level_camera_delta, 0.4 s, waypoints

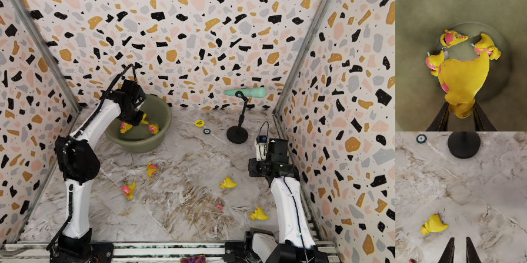R 252 714 438, -6 81 59, 100 3 6, 14. L -273 710 665, -7 90 43, 94 21 -28, 29. Camera 876, 2 76 65, 100 -3 0

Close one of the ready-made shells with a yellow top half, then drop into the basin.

R511495513506505497501 L477586536503483497471
